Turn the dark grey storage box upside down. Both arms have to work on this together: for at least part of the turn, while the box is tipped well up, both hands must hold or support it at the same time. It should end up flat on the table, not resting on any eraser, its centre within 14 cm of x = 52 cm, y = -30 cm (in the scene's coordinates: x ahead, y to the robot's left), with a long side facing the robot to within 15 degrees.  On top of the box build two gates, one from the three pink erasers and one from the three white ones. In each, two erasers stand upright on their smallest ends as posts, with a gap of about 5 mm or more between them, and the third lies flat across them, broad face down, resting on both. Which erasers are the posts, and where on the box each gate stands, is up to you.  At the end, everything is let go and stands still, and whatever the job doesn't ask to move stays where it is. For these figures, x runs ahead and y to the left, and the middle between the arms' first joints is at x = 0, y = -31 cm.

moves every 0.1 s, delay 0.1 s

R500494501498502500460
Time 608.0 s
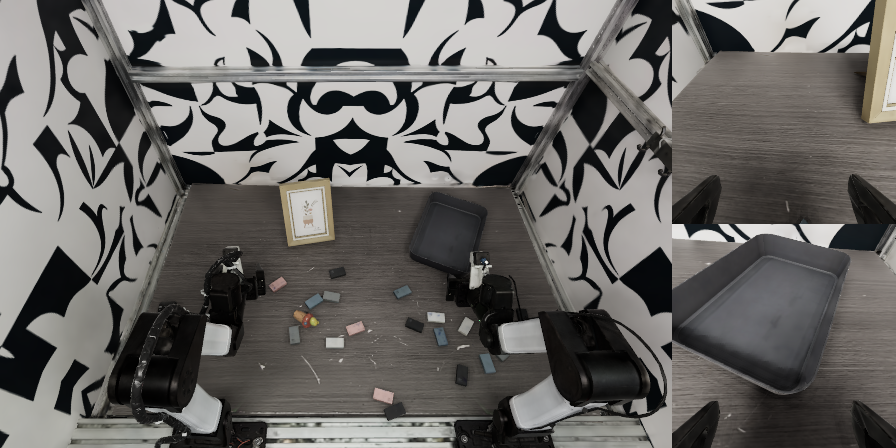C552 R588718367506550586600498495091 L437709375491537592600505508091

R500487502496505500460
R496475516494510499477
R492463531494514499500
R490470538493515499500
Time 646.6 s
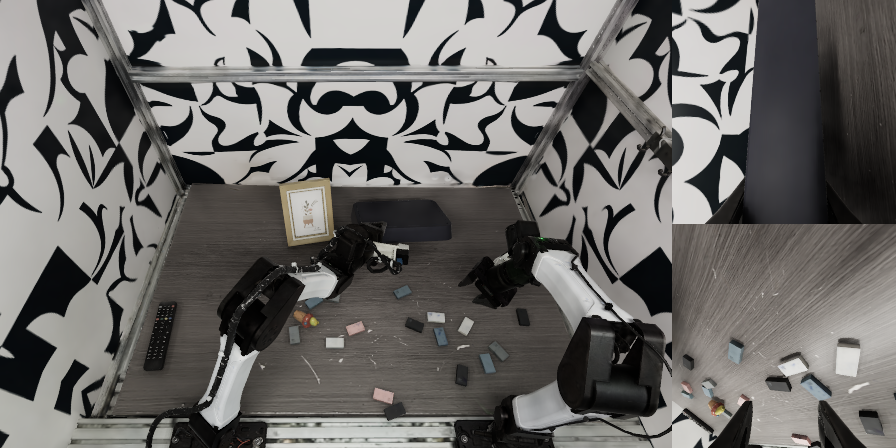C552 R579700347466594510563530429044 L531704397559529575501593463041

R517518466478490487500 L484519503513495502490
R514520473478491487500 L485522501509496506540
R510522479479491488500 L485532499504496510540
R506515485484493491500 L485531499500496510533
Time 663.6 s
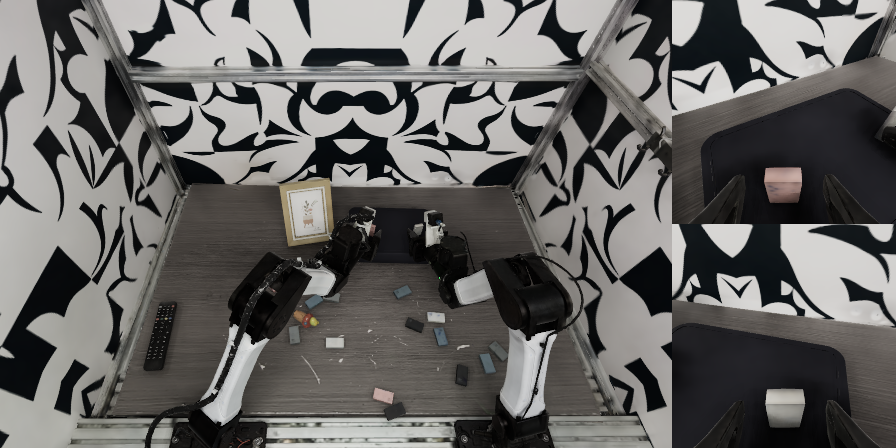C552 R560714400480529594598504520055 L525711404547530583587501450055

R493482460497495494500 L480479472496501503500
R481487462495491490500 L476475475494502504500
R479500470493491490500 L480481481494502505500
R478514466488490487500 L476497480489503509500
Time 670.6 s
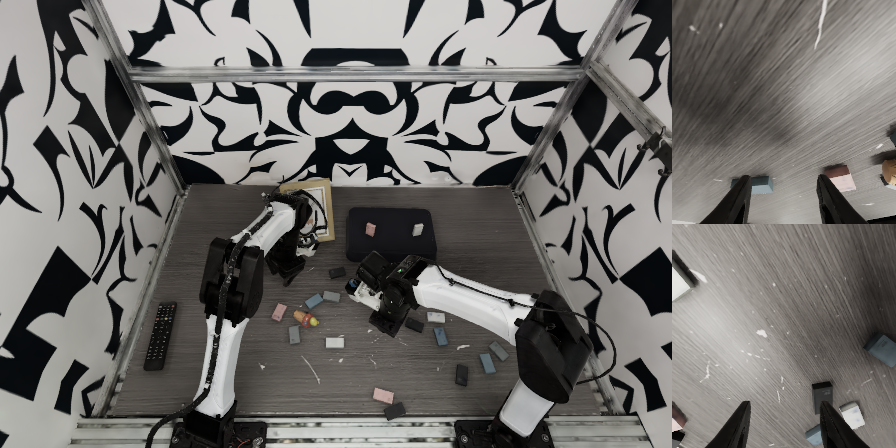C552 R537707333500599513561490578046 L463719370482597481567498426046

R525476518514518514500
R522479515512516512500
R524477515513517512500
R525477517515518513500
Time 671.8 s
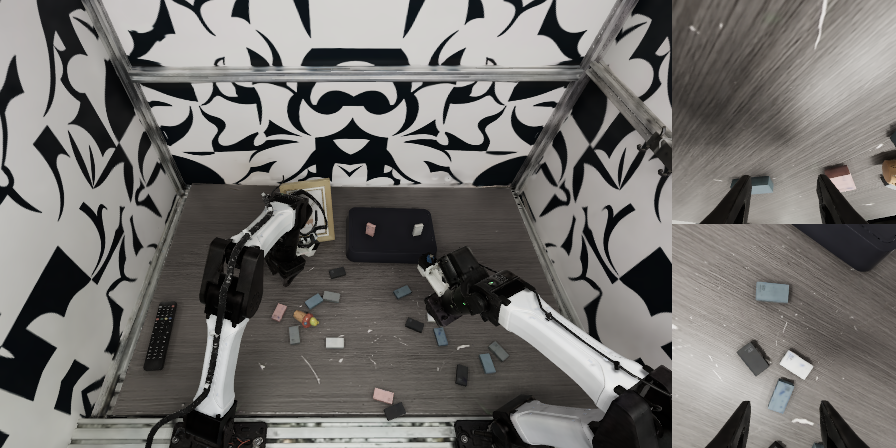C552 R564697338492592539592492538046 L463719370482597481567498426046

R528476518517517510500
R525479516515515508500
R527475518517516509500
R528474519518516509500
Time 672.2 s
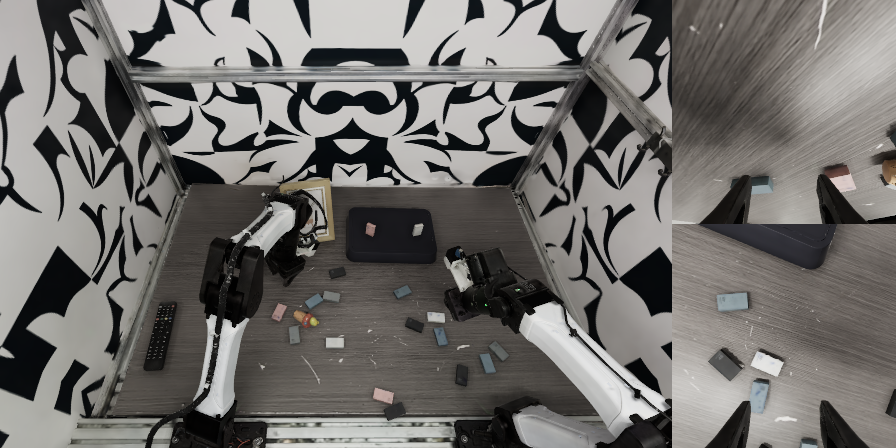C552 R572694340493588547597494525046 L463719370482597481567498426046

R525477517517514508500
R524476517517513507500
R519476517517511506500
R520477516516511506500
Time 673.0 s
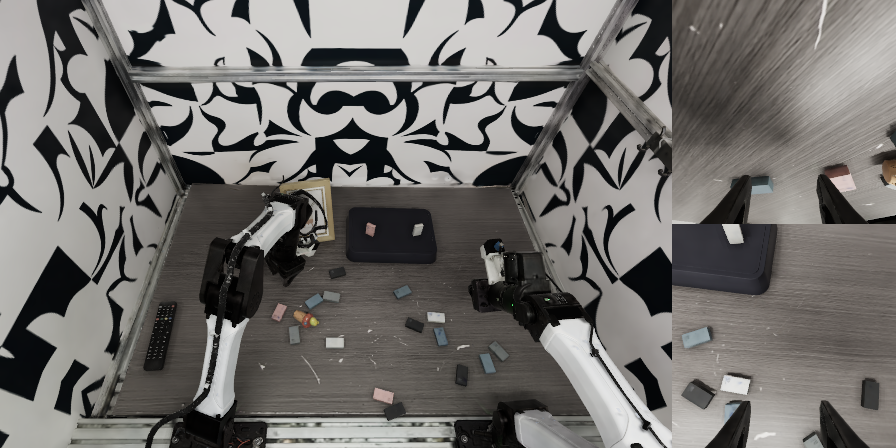C552 R585691343500580559600499502046 L463719370482597481567498426046

R510484509513505503500
R510483509513505503500
R510483509513505503500
R509483509513505502500
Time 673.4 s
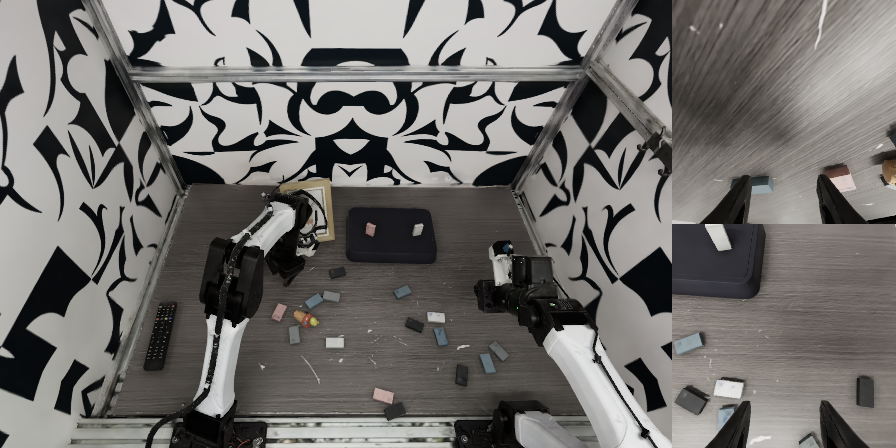C552 R588691343501579562600501498046 L463719370482597481567498426046

R507483509512504502500
R504484509511503501500
R503484509511502501500
R502484509510502501500
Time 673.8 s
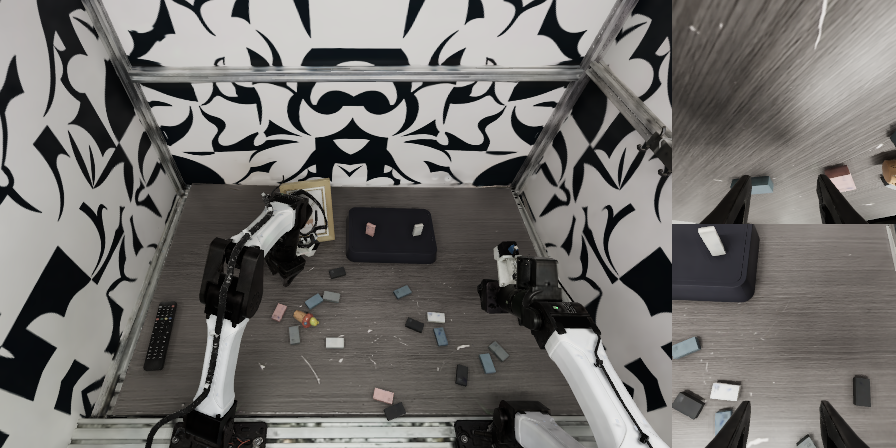C552 R589690343501578563600501496046 L463719370482597481567498426046

R502484509510502501500
R502484509510502501500
R502486508509502501500
R501490507507502501500
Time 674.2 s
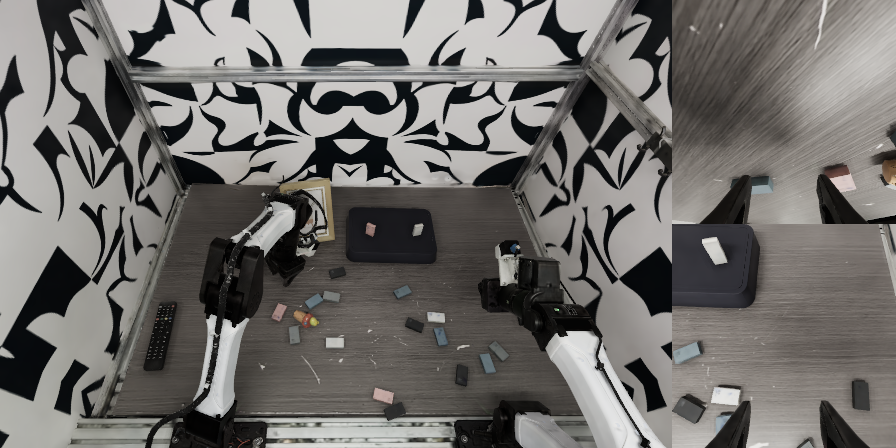C552 R589689344502575566600502495046 L463719370482597481567498426046

R501495505504501501500
R500498503
hold
hold
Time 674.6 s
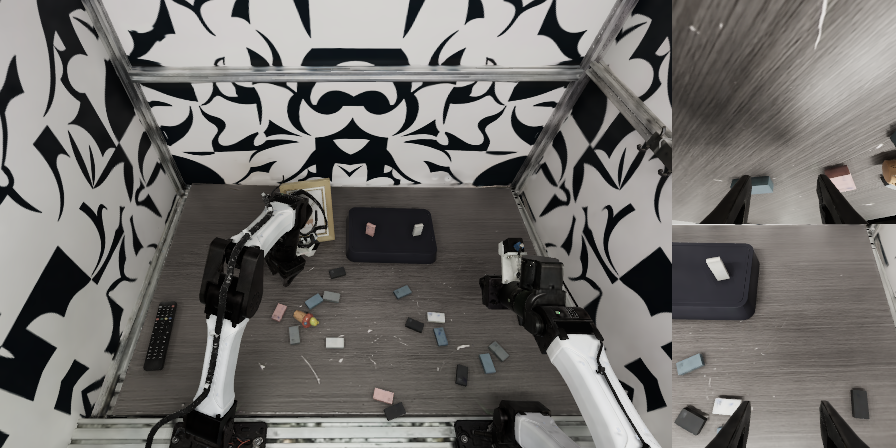C552 R589687346502571570600503494046 L463719370482597481567498426046

hold
hold
L501495499501505498520
L501490497501509495520
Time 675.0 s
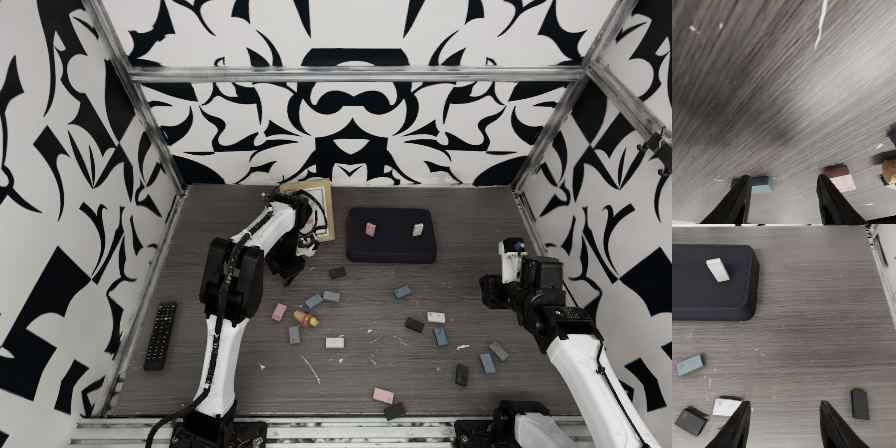C552 R589687346502571570600503494046 L463719370482596481567498426055

L502482494502515492510
L503473494504520488500
L505470493505523486500
L505472493505524485500
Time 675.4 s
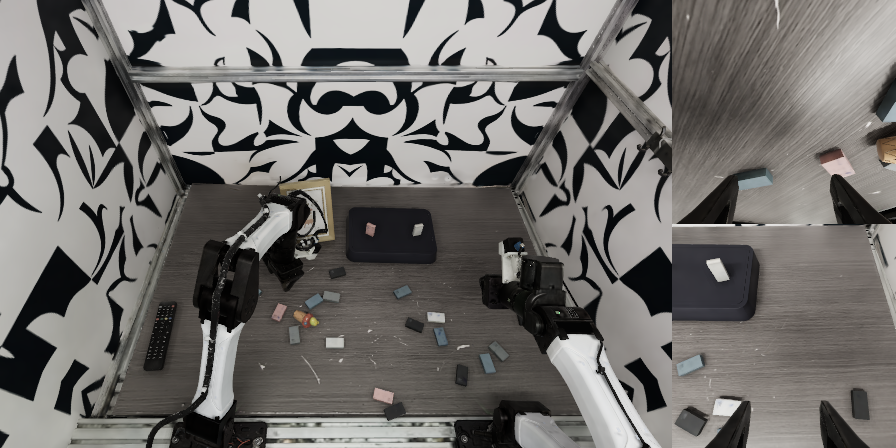C552 R589687346502571570600503494046 L463714367487598484554494416065

L505478491504525485500
L505482489504526485500
L508486488504526485500
L510487489504526484500
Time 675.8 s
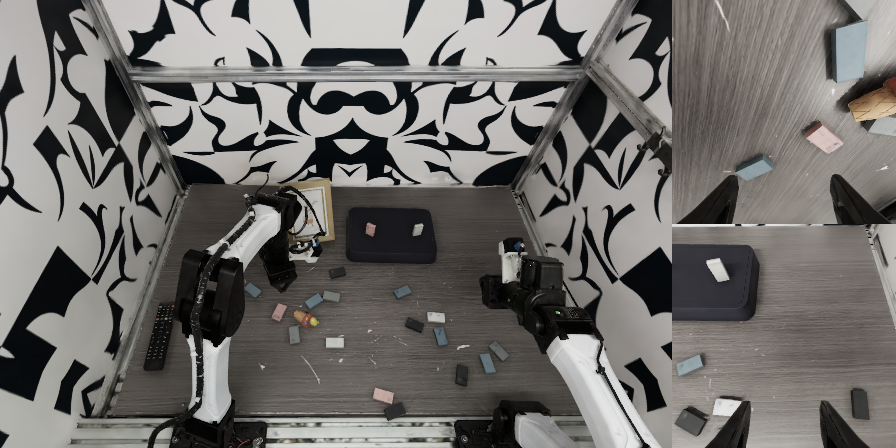C552 R589687346502571570600503494046 L462708362496599488533490406065

L511490488505526484500
L510495486505526484500
L508499483505526484500
L508501485505526483500
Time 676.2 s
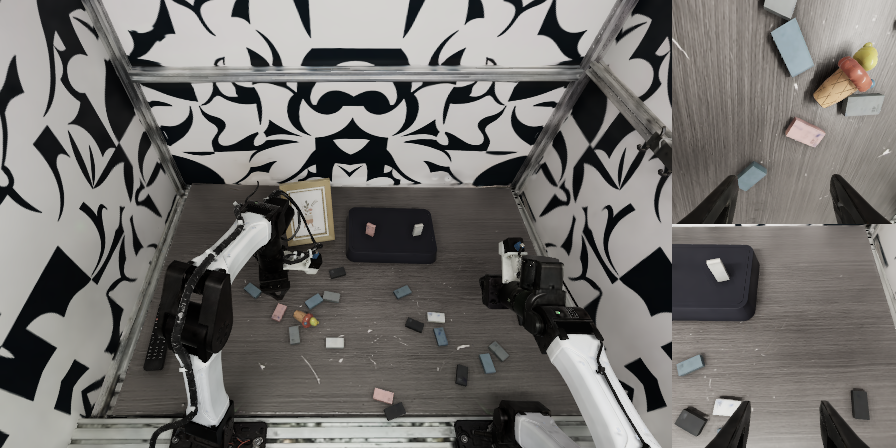C552 R589687346502571570600503494046 L463706356505599489511488401065

L508505489505526483500
L509509492506526483500
L509514498506527482500
L509516502506526483500
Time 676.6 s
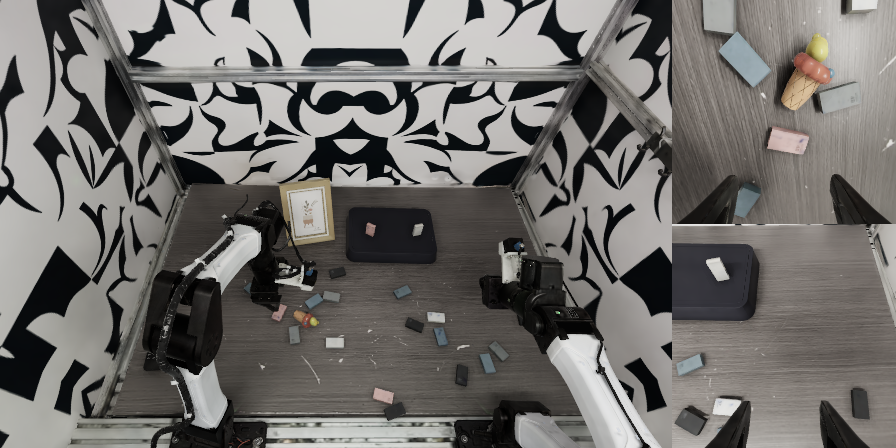C552 R589687346502572570600503494046 L462710350517598487484490402065

L509511506506520486500
L507511504505514489500
L505513500503509492500
L502514498501506494500
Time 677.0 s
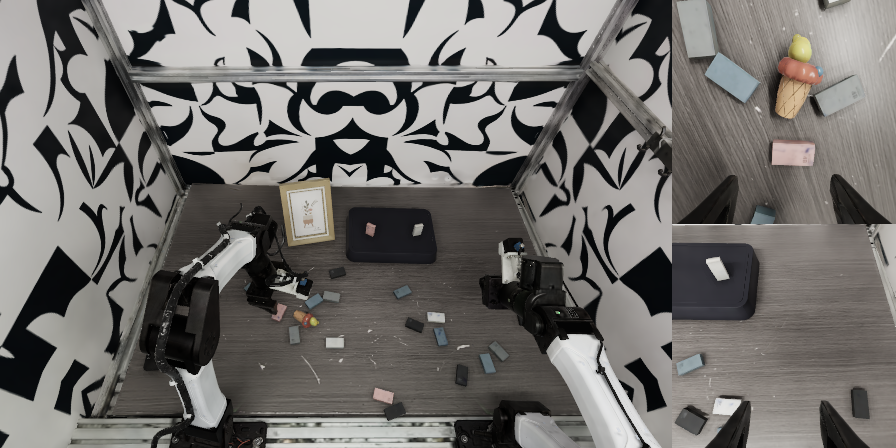C552 R589687346502572570600503494046 L463714350524596488468496405065

L502511499501504495500
L502509500501504495500
L502509499501503495500
L501510498500503495500
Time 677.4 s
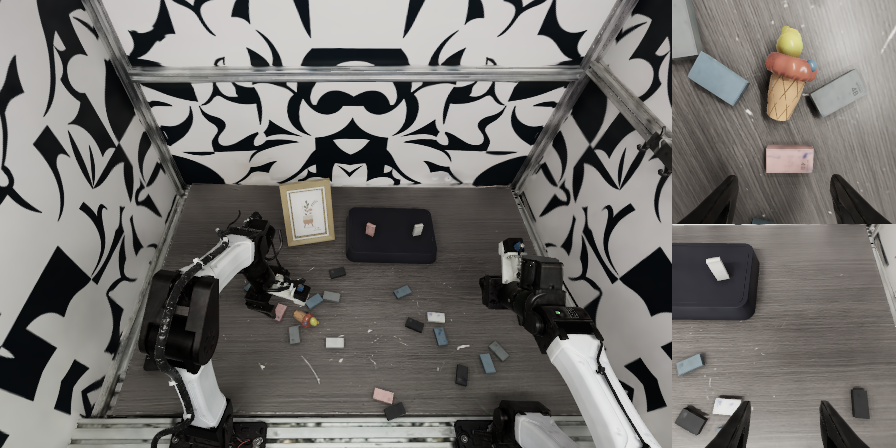C552 R589687346502572570600503494046 L462716350525596488465497406065

L502509499500502495500
L503505500500502496500
L504504501500501496500
L504503500500501496500
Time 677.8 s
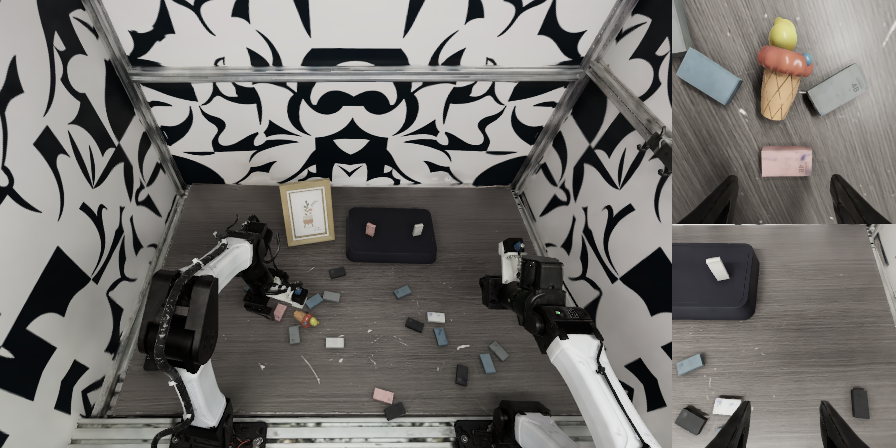C552 R589687346502572570600503494046 L461718349526596488464498407065

L504503500499501497500
L504503499499501497500
L503502499
L503502499
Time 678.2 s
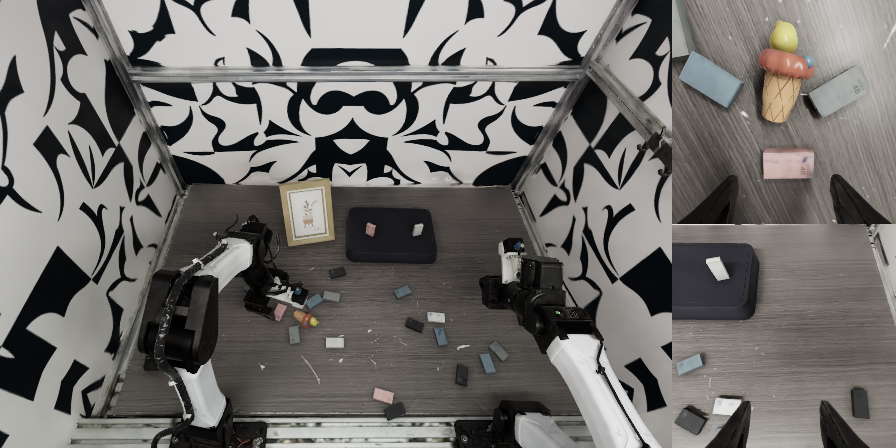C552 R589687346502572570600503494046 L462718349528595488463500407065

L501503499
L501503499
L500502499
hold
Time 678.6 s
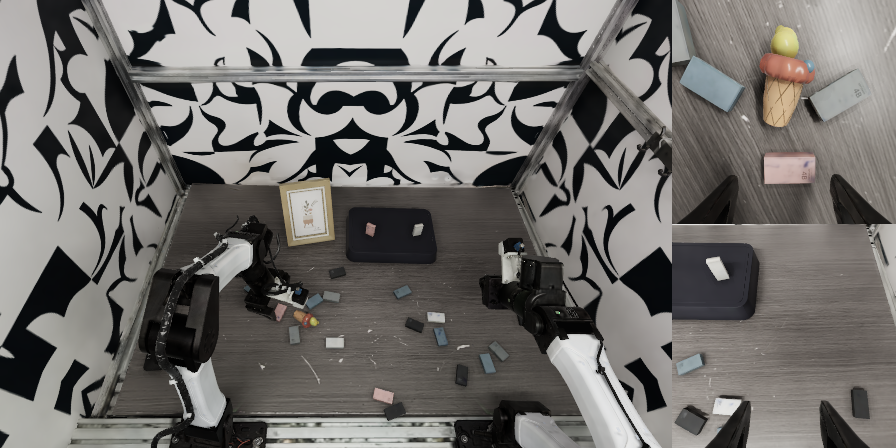C552 R589687346502572570600503494046 L462719349529595487463499407065

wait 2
L498506499
L497512497
L497516498
L498516500
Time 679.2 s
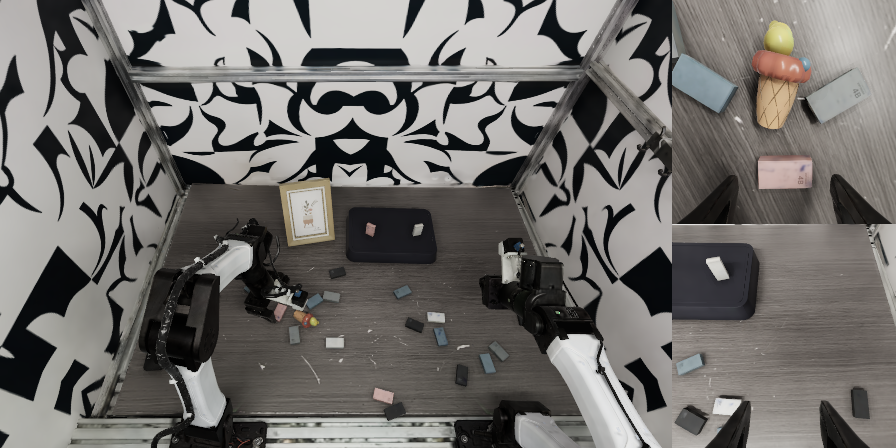C552 R589687346502572570600503494046 L461722348529595486463498407065

L497514504
L495513506
L495513506
L497514505
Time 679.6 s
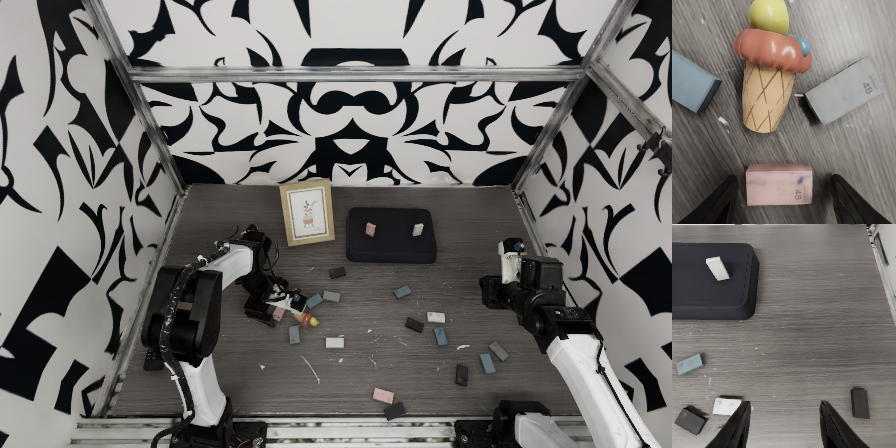C552 R589687346502572570600503494046 L461726348529595486463498407065

L498516503
L498520502
L497515502
L496509501500500503500
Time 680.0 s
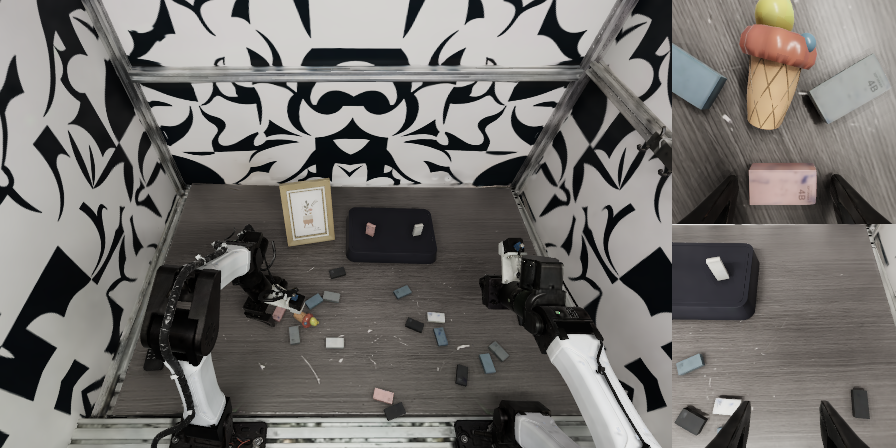C552 R589687346502572570600503494046 L461726348532594487464500407065

L496507501500500504468
L496504501500500504468
L496504502501500504484
L496503502501500504491
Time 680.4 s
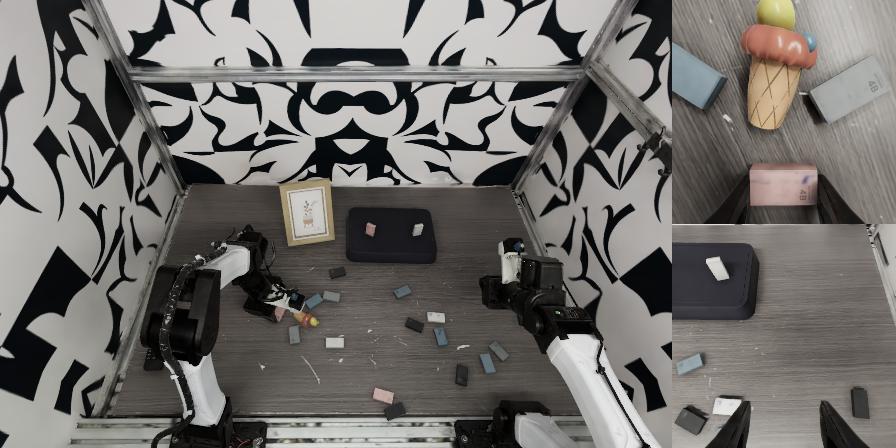C552 R589687346502572570600503494046 L461726348532594487464500407043

L497502502501500504491
L498500501500500504491
L499485495500499504490
L499471488501497504490
L504451485500494504490
L509435484501491503490
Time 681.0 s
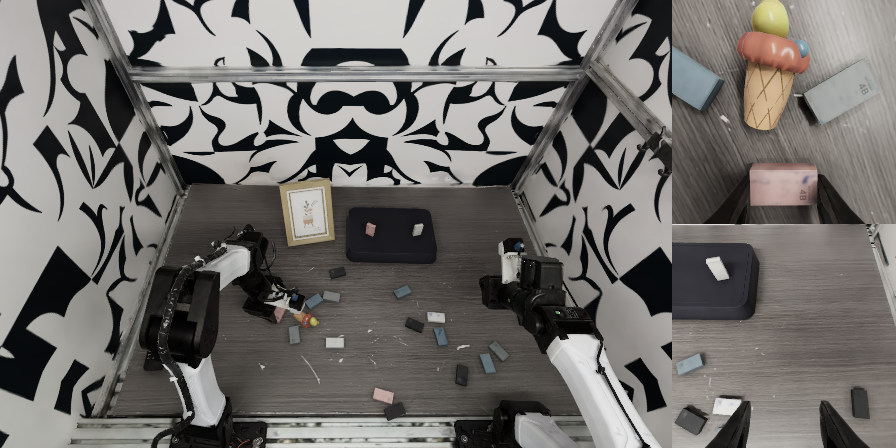C552 R589687346502572570600503494046 L461723347532594487465499406043

L522450492500490502490
L532470500499490502490
L539488504498490502490
L531495505498491502490
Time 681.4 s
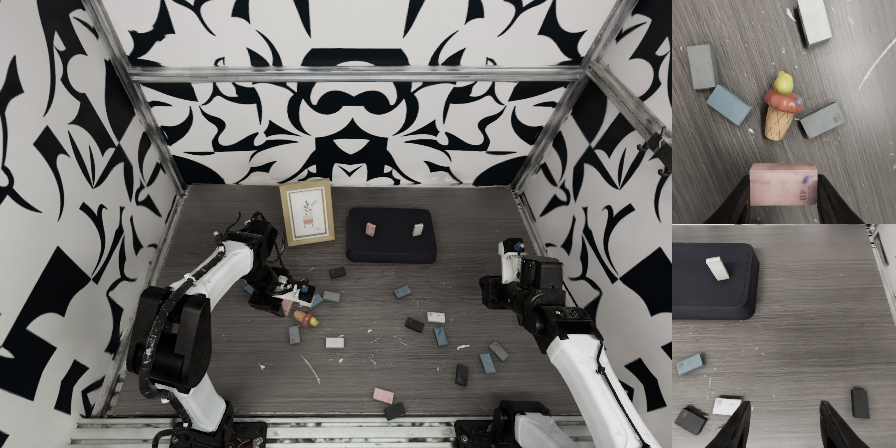C552 R589687346502572570600503494046 L469710345532594491470501405043

L532496507499490502490
L536495509501490502490
L544494509503490501490
L534494509503491501490
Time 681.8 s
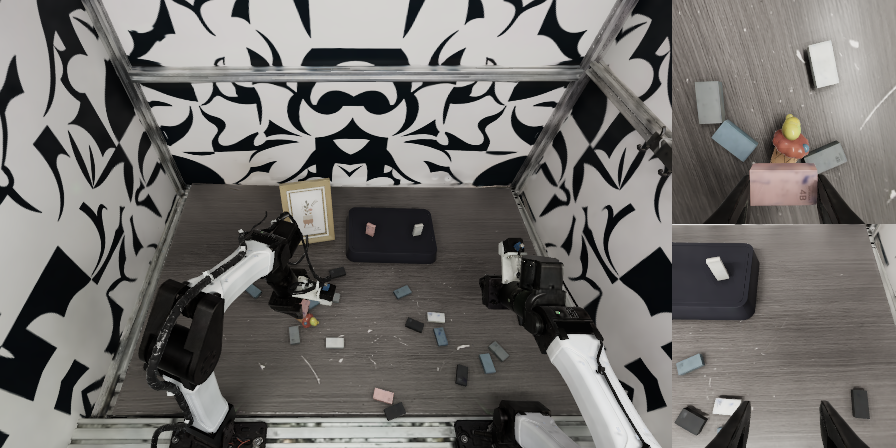C552 R589687346502572570600503494046 L482710344531594489475497403043

L533495509503490501490
L535495508503489501490
L542495508504489501490
L534494506504492500490
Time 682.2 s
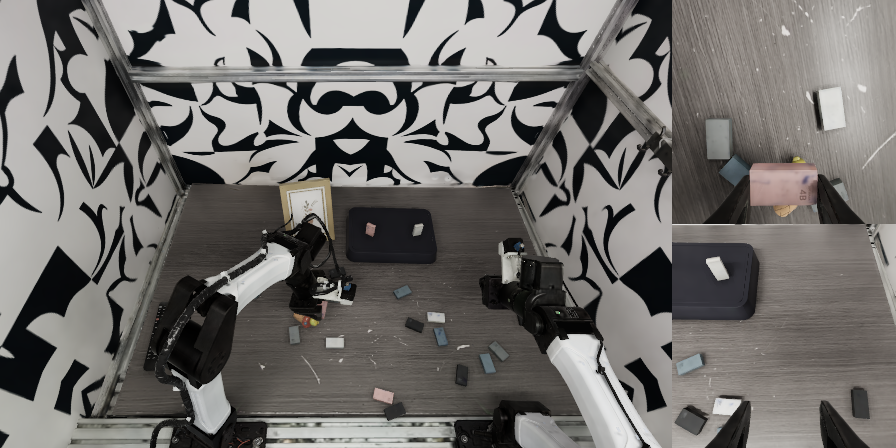C552 R589687346502572570600503494046 L493711343530595490481495402043

L534499509505491500490
L535503510505490500490
L543507511505490500490
L535503510505492499490
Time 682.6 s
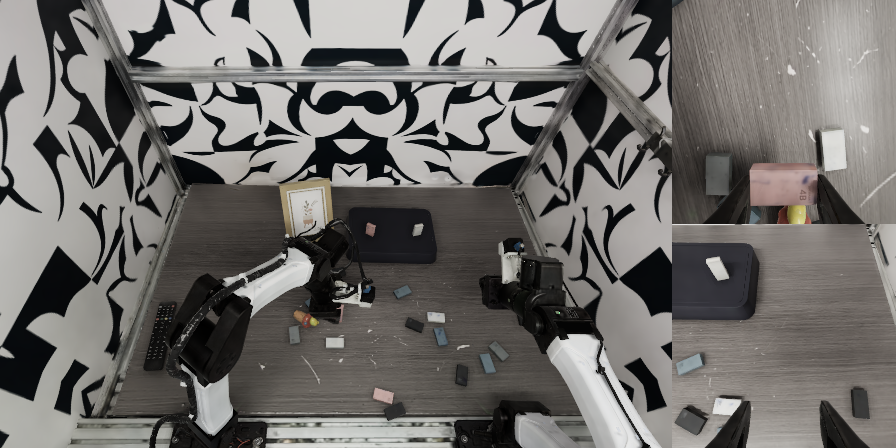C552 R589687346502572570600503494046 L503713341530595491486495401043

L525511513505493499490
L517519515505494499490
L508523508505495499490
L498525498505496499490
